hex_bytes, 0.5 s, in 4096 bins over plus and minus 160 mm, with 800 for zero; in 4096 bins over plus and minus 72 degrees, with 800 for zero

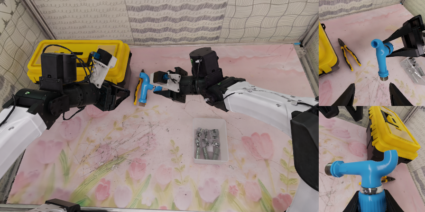R -41 544 391, -86 42 30, 12 -40 91, 37. L -151 489 343, 58 63 51, 76 -21 -61, 53. Camera 703, -6 86 50, 100 7 0

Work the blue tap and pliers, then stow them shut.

86772E74178D87B7A5FFF91392F7AE7437A883A6DE
